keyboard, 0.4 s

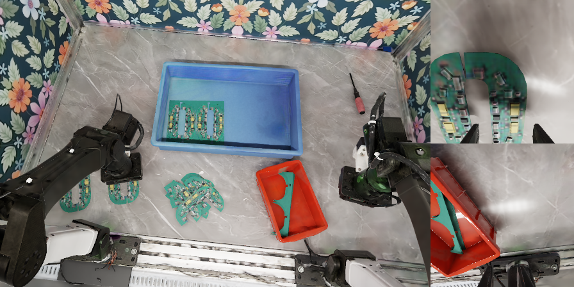R 325 671 149, 0 100 -1, 97 0 -26, 17. L -229 797 228, 0 100 -1, 98 0 17, 47. Camera 824, 2 92 38, 100 -2 0

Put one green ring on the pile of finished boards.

L> d2 f10 s4
